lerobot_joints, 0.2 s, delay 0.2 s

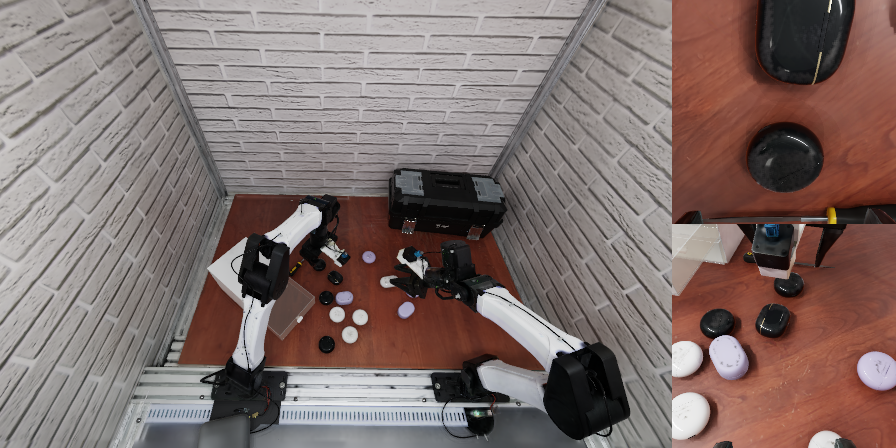R joints 17 66 38 -13 -41 -30, 268 -111 157, 34 79 -51, 91 -41 -2, 44. L joints -24 125 109 -74 -1 100, 385 128 72, -2 1 -100, -82 58 2, 72. Camera -121 81 877, 63 -1 -78, 0 -100 2
{"right_j1.pos": 17.1, "right_j2.pos": 66.4, "right_j3.pos": 38.3, "right_j4.pos": -13.5, "right_j5.pos": -41.5, "right_j6.pos": -30.2, "right_grip.pos": 50, "left_j1.pos": -24.3, "left_j2.pos": 125.4, "left_j3.pos": 109.0, "left_j4.pos": -74.3, "left_j5.pos": -0.7, "left_j6.pos": 100.5, "left_grip.pos": 82}

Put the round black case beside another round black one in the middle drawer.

{"right_j1.pos": 17.1, "right_j2.pos": 66.3, "right_j3.pos": 38.3, "right_j4.pos": -13.5, "right_j5.pos": -41.5, "right_j6.pos": -30.2, "right_grip.pos": 50, "left_j1.pos": -24.3, "left_j2.pos": 125.7, "left_j3.pos": 105.5, "left_j4.pos": -70.6, "left_j5.pos": -0.4, "left_j6.pos": 100.4, "left_grip.pos": 82}
